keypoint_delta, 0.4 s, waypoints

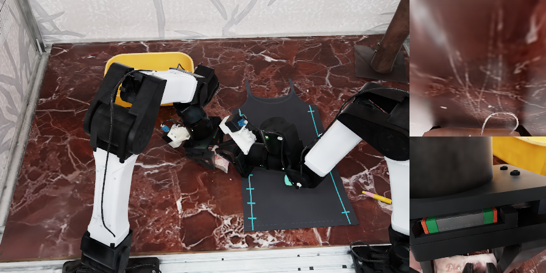R 45 849 612, -79 41 46, 51 0 86, 12. L 26 869 607, 36 92 -13, 35 0 94, 60. Camera 883, 0 79 61, 100 0 0

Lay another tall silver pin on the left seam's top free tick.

R500500500506500511494500489 L500500500494500483506500517
